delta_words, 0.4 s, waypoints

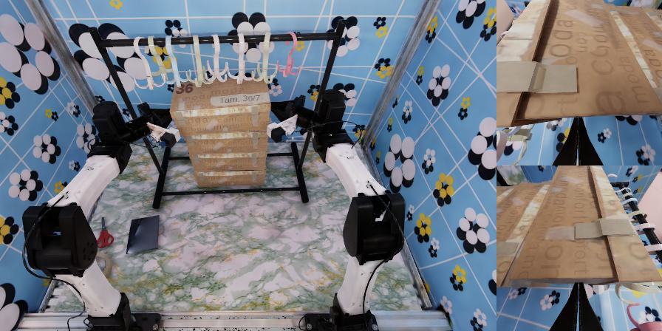R 67 491 636, -84 0 54, -1 -100 -2, 0. L -229 505 628, 75 2 66, 0 100 -2, 0. Camera 879, -1 77 64, 100 1 0

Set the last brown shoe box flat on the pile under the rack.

R left 33 down 17 away 27 tipaway 2 ccw 7 L right 43 up 7 away 25 tipaway 5 cw 6 tipright 1
